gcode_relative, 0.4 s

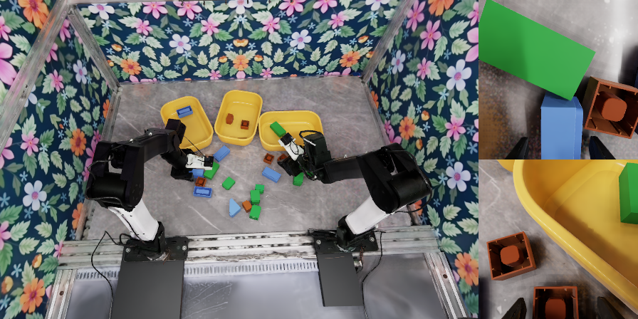R 312 -149 23, 54 47 -70, 66 -75 0, 56. L 269 206 20, -2 -27 -96, -100 9 0, 48. Camera -156 36 896, 48 -1 -88, -4 -100 -1

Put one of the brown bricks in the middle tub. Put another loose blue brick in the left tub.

T1 G91 G1 X0.5 Y0.1 Z-0.6 A0.0 B0.0 C0.0 S56.2
T2 G91 G1 X0.7 Y0.7 Z1.2 A-0.2 B0.0 C0.5 S47.9
